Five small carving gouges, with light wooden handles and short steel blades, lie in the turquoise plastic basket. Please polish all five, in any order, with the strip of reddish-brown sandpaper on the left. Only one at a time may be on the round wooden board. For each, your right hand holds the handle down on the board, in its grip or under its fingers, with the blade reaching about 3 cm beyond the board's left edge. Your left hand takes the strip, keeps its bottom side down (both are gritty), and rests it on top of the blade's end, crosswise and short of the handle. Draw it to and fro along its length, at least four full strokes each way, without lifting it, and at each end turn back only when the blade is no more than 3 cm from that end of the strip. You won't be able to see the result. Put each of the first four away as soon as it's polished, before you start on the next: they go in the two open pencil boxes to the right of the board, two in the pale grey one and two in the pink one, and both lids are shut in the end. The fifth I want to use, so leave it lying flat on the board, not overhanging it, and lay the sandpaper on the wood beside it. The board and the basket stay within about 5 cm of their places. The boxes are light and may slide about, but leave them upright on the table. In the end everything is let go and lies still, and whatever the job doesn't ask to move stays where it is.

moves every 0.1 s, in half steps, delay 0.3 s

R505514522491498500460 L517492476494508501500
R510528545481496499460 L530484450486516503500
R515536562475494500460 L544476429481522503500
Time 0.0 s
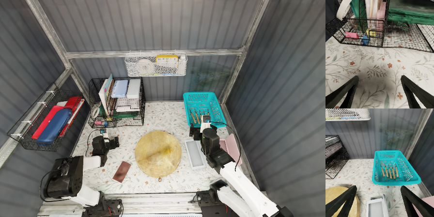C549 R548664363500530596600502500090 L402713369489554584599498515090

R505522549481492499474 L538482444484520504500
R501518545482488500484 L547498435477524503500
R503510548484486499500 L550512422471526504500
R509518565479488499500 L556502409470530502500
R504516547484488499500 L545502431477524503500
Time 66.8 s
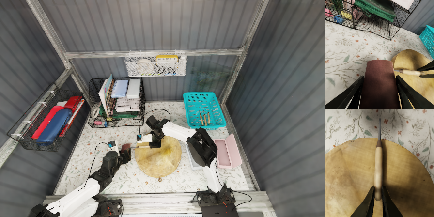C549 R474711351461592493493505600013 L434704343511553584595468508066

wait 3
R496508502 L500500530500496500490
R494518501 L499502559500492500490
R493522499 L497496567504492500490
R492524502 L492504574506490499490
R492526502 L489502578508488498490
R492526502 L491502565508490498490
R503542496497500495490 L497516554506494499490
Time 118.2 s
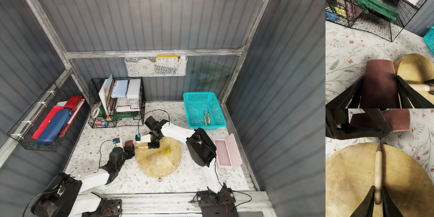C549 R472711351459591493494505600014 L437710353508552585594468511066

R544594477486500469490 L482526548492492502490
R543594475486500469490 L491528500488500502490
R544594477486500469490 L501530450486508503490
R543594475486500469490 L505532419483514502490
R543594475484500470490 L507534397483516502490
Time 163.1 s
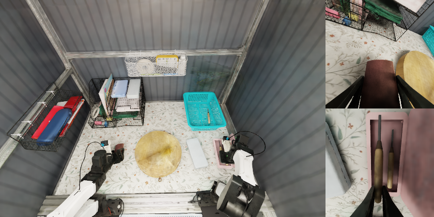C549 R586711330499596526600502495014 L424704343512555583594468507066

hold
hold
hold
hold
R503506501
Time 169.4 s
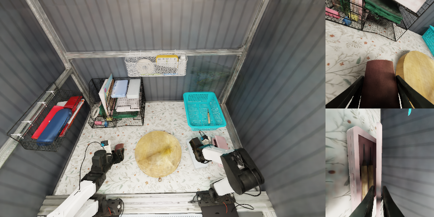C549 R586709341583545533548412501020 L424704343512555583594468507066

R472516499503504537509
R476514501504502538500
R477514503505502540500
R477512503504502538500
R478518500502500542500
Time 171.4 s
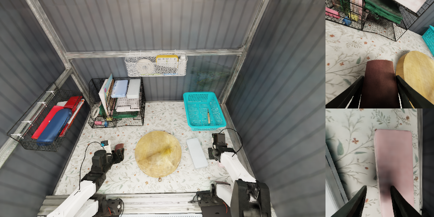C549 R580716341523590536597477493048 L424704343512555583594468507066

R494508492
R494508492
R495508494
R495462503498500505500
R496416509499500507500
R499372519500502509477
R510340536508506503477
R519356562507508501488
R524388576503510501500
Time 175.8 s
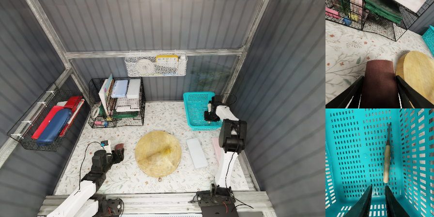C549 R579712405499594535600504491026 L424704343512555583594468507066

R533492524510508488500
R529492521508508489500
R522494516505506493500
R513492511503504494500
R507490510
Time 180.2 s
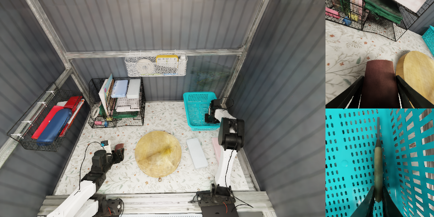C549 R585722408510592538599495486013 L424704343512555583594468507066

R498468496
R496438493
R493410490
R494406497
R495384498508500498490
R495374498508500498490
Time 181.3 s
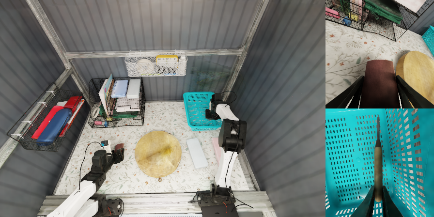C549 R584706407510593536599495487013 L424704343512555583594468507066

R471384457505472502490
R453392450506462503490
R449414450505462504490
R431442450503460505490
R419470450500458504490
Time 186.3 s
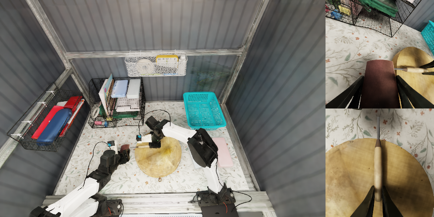C549 R474711351461592495493502600013 L433706343514557581595469506066

L504486512506496499490
L500488509506496499490
L502488508
R497498504 L501490506
R497498504 L501492506
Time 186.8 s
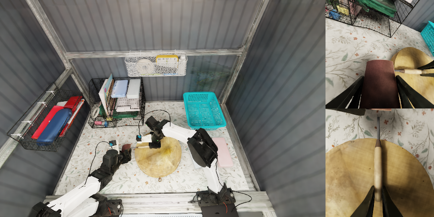C549 R474711351461592495492503600013 L434706344513557581595468507066

R497498504 L501494506
L502494504
L502496504
L501496502
L501496502
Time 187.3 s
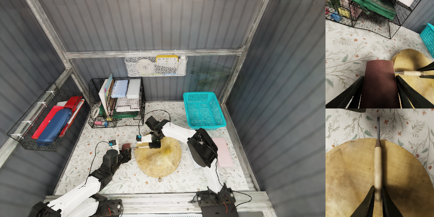C549 R474711351461592494492503600013 L434705344512555582595468507066

hold
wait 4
R497512499 L496504527498496501490
R494524501 L493506556496490500490
R495528498 L491510582497488499490
R496526500 L488512590502486499490
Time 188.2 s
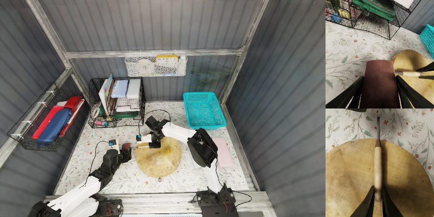C549 R474711351461592495492503600014 L435704345512555583594468507066

R498524501 L490502566507490496490
R509538495497502495490 L497514554507494496490
R519554490494502488490 L501528545507496496490
R535574480489504479490 L495532543502496499490
R550594471484504470490 L490522541502494499490
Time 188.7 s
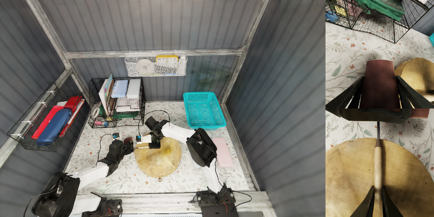C549 R474712351461592494492503600014 L435709358507559581594470514066

R551592473485504472490 L496520493496500500490
R549590472485502472490 L504524451491508500490
R547590473486502473490 L507530422487512500490
R547590473486502473490 L507530401487514500490
R547590473486502473490 L510530391485518501490
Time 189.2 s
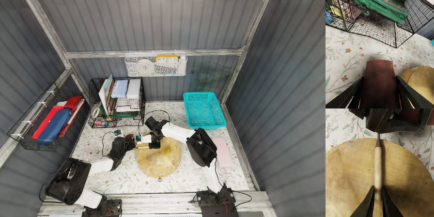C549 R474712351461592494492503600014 L435712365505557582594469516066

R547590473486502473490 L506534404486514503490
R547590473486504473490 L503536402484516504490
R547590473486504473490 L499538399484516504490
R547590473486502473490 L495538408482514505490
R547590473486502473490 L493530461488504504490
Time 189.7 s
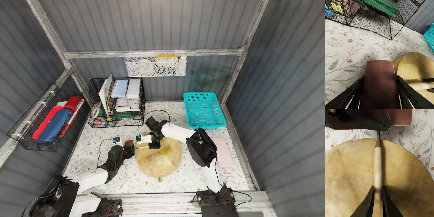C549 R474712351461592494492503600014 L437710351512555582594468508066

R547590473486502473490 L492524511493496504490
R547590473486504473490 L492526536493492504490
R547590473486504473490 L492516549496492502490
R547590473486504473490 L489520549495492503490
R547590473486502473490 L488520549494492501490
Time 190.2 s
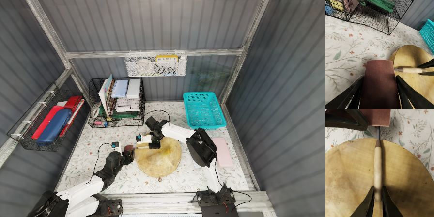C549 R474712351461592494492503600014 L437710345514555582594468506066

R547590473486502473490 L488520549494492501490
R547590473488502472490 L486520550494492501490
R547590473487502471490 L484522551494492501490
R547590473487502471490 L480522553494492501490
R547590473487502471490 L490526503489500501490
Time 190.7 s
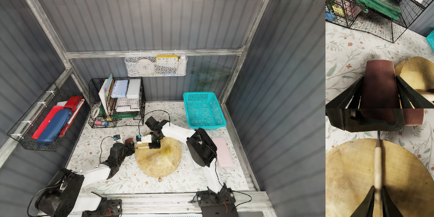C549 R474712351460592493492504600014 L436711358508555583594468512066

R547590473487504471490 L500528453487508500490
R547590473487504471490 L507532419485514501490
R547590473487502471490 L508532399485516501490
R547590473488502472490 L510532391486518503490
R547590473488502472490 L507534406486516503490
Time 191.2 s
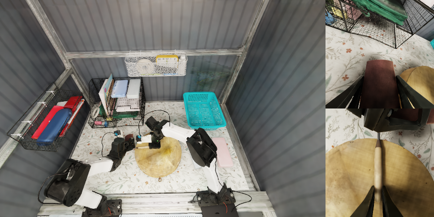C549 R474712351460592493492504600014 L435711363505556583594468515066

R547590473487502471490 L502534404484516504490
R547590473487502471490 L499536399482516505490
R547590473487502471490 L496536407485514506490
R547590473487502471490 L495532460489506506490
R547590473488502472490 L489530510492496506490
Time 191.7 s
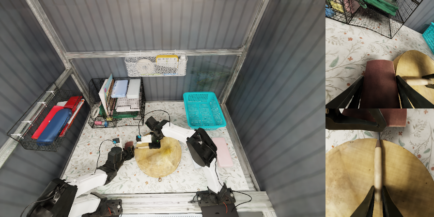C549 R474712351460592493492504600014 L437710349513556582594467507066

R547590473488502472490 L490526537494492505490
R547590473487502471490 L490516550496492502490
R547590473487502471490 L488522547494492501490
R547590473487502471490 L488520549494492501490
R547590473488502472490 L489520549494494501490
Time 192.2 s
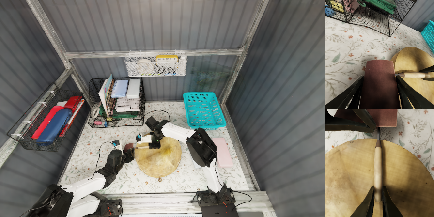C549 R474712351460592493492504600014 L437710348513555582594468507066

R547590473488502472490 L488522549494494501490
R548590475487502471490 L483522550494492501490
R548590475488502472490 L482522552494492501490
R547590473488502472490 L492526502489500501490
R547590473488502472490 L500530453488508502490
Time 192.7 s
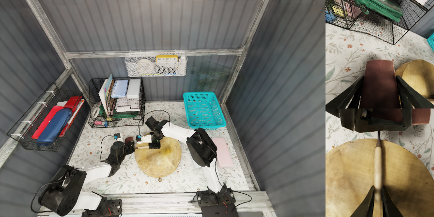C549 R474712351460591493493504600013 L436711360507555583594468514066

R548590475488502472490 L507532419485512501490
R547590473487502471490 L508532399483516502490
R547590473488502472490 L510532391484518504490
R548590475488502472490 L506534404484516504490
R547590473488502472490 L501536402484516504490
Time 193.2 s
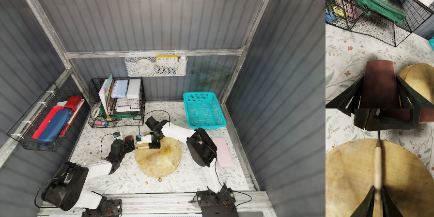C549 R474712351460591493493504600013 L435711360507555583594468514066

R547590473487502471490 L497536400484516504490
R547590473487502471490 L496536410485514506490
R548590475488502472490 L496530462489506506490
R548590475488502472490 L492526511494496505490
R547590473488502472490 L490526537494492505490
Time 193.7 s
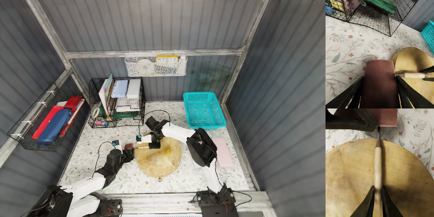C549 R474712351460591493493504600013 L437710345515555582594467506066

R547590473487502471490 L490516550496492502490
R548590475487502471490 L489522549494492501490
R548590475488502472490 L488522547494494501490
R548590475488502472490 L489522549494494501490
R548590475488502472490 L487522548492494502490
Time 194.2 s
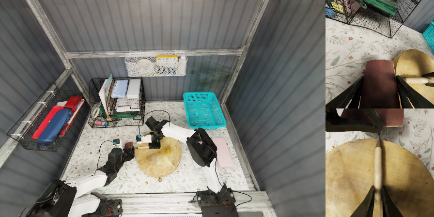C549 R474712351460591493493504600013 L437711350511555583594468509066

R548590475488502472490 L485524549492494502490
R548590475488502472490 L481524550492492502490
R548590475490502472490 L492528502489500501490
R548590475490502472490 L502528452488508502490
R548590475490502472490 L507530419485514501490
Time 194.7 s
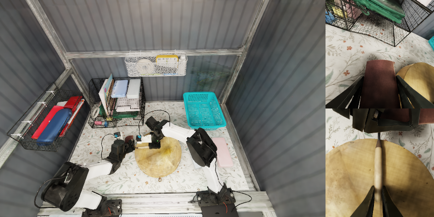C549 R474712351460591493493505600013 L435711363506555583594468515066

R548590475488502472490 L508530399485516501490
R548590475490502472490 L510532391484518504490
R548590475490502472490 L507532406484516504490
R548590475489502470490 L502536404484516504490
R548590475490502472490 L497536400485516506490
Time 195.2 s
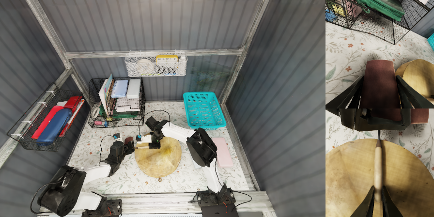C549 R474712351460591493493505600013 L436711357508556583594468512066

R548590475490502472490 L496536410485514506490
R548590475488502472490 L494528463491506505490
R548590475490502472490 L490526512494496505490
R548590475490502472490 L490526537494492505490
R548590475489502470490 L493516551497492504490
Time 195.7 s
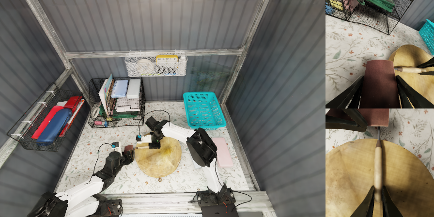C549 R474712351460591493493505600013 L438710343516555582594467504066

R548590475490502472490 L489522549495492503490
R548590475490502472490 L487522548494492501490
R548590475490502472490 L487522548494494501490
R548590475489502470490 L485524549492494502490
R548590475489502470490 L485524549492494502490
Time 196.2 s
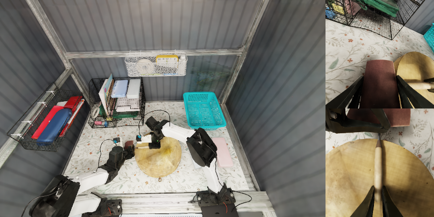C549 R473712351460591493493505600013 L437711353510555583594468510066

R548590475490502472490 L483524550492494502490
R548590475490502472490 L491526500489502501490
R548590475489502470490 L502530452488508502490
R548590475489502470490 L507530419485514501490
R548590475490502472490 L508530399484516504490
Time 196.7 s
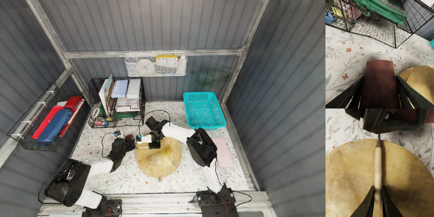C549 R473712351460591493493505600013 L435712365505555583593468516066

R548590475490502472490 L510532391484518504490
R548590475489502470490 L507532406484516504490
R548590475489502470490 L501536407484516504490
R548590475489502470490 L497534412485514506490
R548590475490502472490 L496536410485514506490
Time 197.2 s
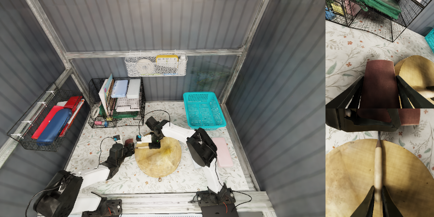C549 R473712351460591493493505600013 L437711354510556582594467510066

R548590475490502472490 L496536432485512506490
R548590475489502470490 L491528457488506506490
R548590475490502472490 L489522474489502506490
R548590475490502472490 L488512481491500505490
R548590475489502470490 L486506487496498505490
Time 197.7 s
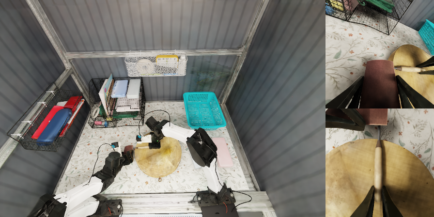C549 R473712351460591493493505600013 L437709343516556582594467504066

R548590475489502470490 L486504491496498505490
R548590475489502470490 L487500496
R548590475490502472490 L487496498497496504490
R548590475490502472490 L488492502499496503490
R548590475489502470490 L487494500
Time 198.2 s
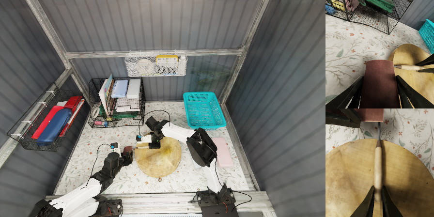C549 R473712351460591493493505600013 L437709341516556581594467505066

R548590475489502470490 L487500498
R548590475489502470490 L487504498
R548590475490502472490 L487506498
R548590475489502470490 L487506498
R548590475489502470490 L489506497
